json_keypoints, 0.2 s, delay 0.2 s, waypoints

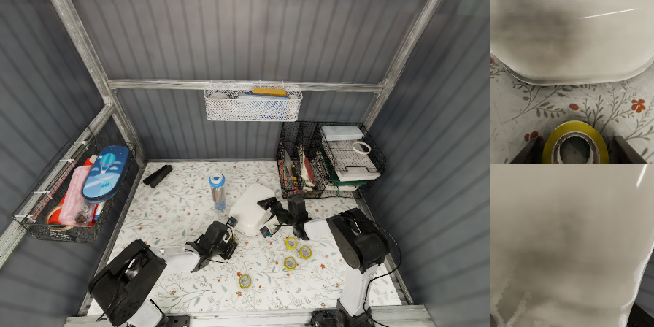R 405 -74 48, 53 70 -48, 29 38 88, 89. L 287 78 16, 51 -40 -76, -61 -79 0, 62. Camera -53 37 871, 67 -3 -74, -3 -100 2
{"right": {"points": [341.4, -157.5, 105.4, 389.6, -94.3, 0.2, 421.2, -53.0, 96.2]}, "left": {"points": [225.5, 125.9, 107.8, 262.0, 46.0, 16.3, 312.1, 110.7, 16.5]}}

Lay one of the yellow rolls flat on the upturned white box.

{"right": {"points": [312.7, -193.1, 116.1, 364.7, -126.7, 19.2, 390.5, -92.0, 100.4]}, "left": {"points": [225.7, 126.8, 106.6, 279.7, 70.9, 14.4, 293.4, 88.6, 14.4]}}
